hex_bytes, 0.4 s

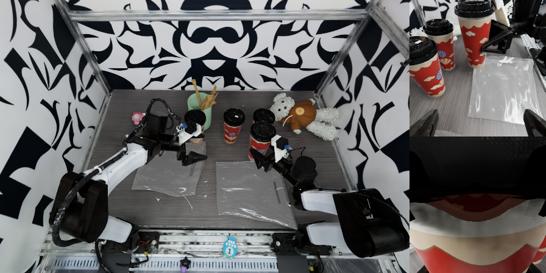R 211 702 406, -61 8 79, 79 4 61, 72. L -7 663 381, 94 34 8, 10 -6 -99, 88. Camera 854, 0 84 54, 100 0 0

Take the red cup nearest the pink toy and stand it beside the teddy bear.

7AEA6674944D7EC8143597167577C2A1A800754017
